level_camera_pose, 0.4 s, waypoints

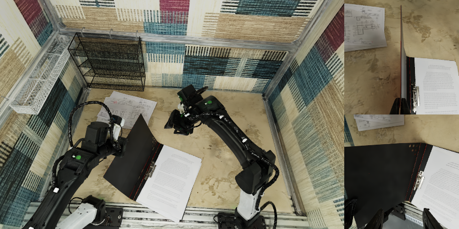R 15 718 423, -54 84 10, 82 55 -16, 46. L -172 733 370, 40 69 60, 91 -22 -36, 3. Camera 967, 2 82 57, 100 -3 0
R504680356446584510582555484046 L457683343540569560591478464003

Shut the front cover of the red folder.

R504676360448584515580554474045 L465681339523572566596496471001
